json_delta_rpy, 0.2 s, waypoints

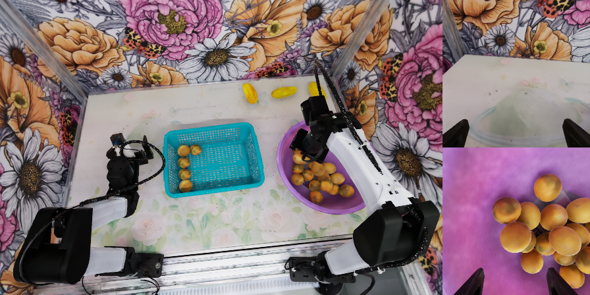R 353 -259 135, 16 -8 -98, -50 -87 -1, 63. L 392 340 116, 95 22 -23, 23 -97 1, 93. Camera 45 4 822, 42 2 -91, 2 -100 -1

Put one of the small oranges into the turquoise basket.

{"right": {"position": {"x": 10.7, "y": -2.8, "z": -61.9}, "rotation": {"roll": 0.0, "pitch": 0.2, "yaw": 0.1}, "grip": 0.62}}
